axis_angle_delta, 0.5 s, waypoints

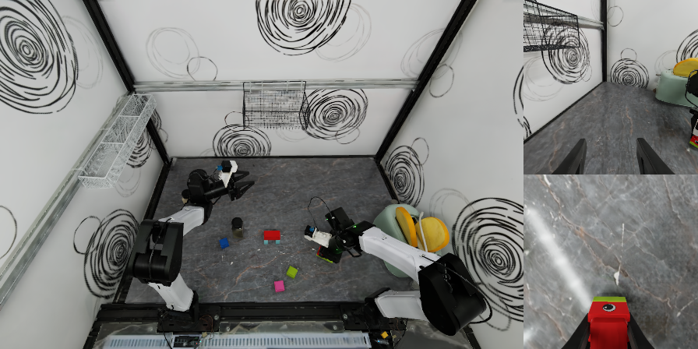R 210 -173 38, 14 26 -96, 87 -49 -1, 31. L 406 110 245, 40 -91 -1, -91 -40 2, 49. Camera -125 65 894, 65 0 -76, -1 -100 0

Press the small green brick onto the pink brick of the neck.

right position: 2.3 -4.6 4.7; rotation: 0.04 -0.06 -1.00 11.2; gripper: 0.0
left position: -11.6 -6.8 -8.0; rotation: 0.90 0.25 -0.35 28.0
